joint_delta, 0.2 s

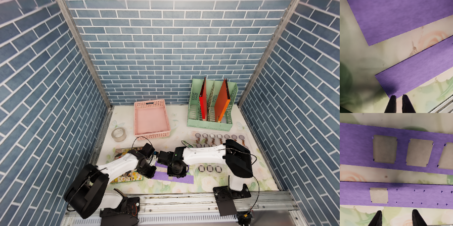R joints 68 103 69 -53 0 78, 121 -5 49, 0 2 -100, -19 -98 -2, 36. L joints -38 79 35 -40 17 -5, 139 136 29, -10 -29 -95, -54 -79 29, 8. Camera -139 68 891, 66 -8 -75, -11 -99 1

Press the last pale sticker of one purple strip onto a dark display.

R517555548503507531501 L504495476539511513492
